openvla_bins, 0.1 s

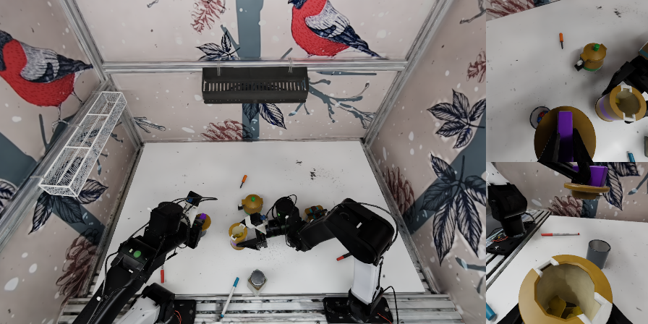R -14 251 819, -97 22 6, -14 -77 62, 58. L -136 185 745, 37 -8 92, 88 35 -32, 13. Camera 883, -1 -64 -77

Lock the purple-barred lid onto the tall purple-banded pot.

127 127 127 129 127 129 131 141 134 124 130 130 128 0
